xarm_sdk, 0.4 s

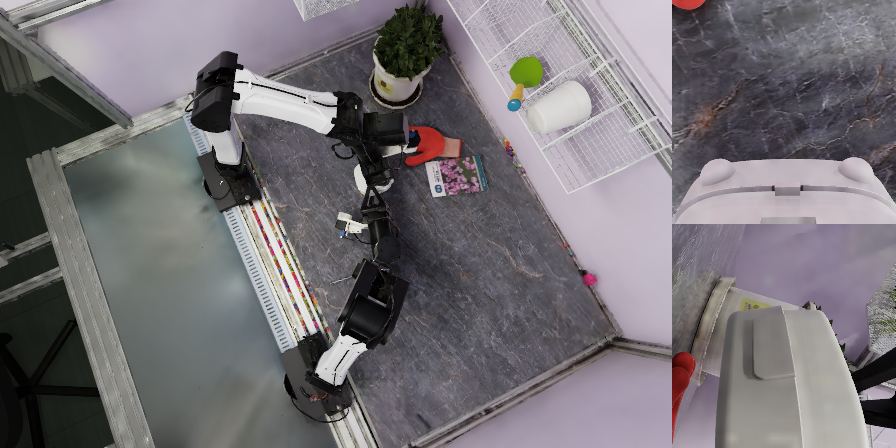R 319 65 88, 31 95 -2, -30 12 94, 40. L 352 105 130, 29 -23 -93, -22 -96 17, 80. Camera 117 -124 941, 9 17 -98, 90 -43 0
right.set_servo_cartesian([318.5, 64.9, 88.4, 91.5, 19.1, 162.7])
right.set_gripper_position(386)
left.set_servo_cartesian([351.6, 105.4, 130.2, 169.7, -19.4, -9.2])
left.set_gripper_position(769)

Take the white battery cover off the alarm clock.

right.set_servo_cartesian([318.4, 64.8, 88.0, 91.6, 19.1, 162.7])
right.set_gripper_position(0)
left.set_servo_cartesian([350.4, 107.1, 124.8, 169.8, -19.3, -8.7])
left.set_gripper_position(668)
